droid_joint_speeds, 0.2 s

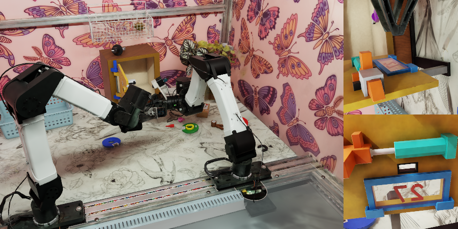R joints 9 132 59 68 -76 -1, 407 -72 105, 8 100 0, 99 -8 -6, 35. L joints -65 91 48 5 -47 58, 276 -2 153, 89 -18 -43, -43 3 -90, 50. Camera -685 148 715, 82 -26 -51, -30 -95 0

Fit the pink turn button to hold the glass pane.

[-0.11, -0.55, -0.54, -0.70, 0.53, -0.44, 0.63, 0.00, 0.00, 0.00, 0.00, 0.00, 0.00, 0.47]
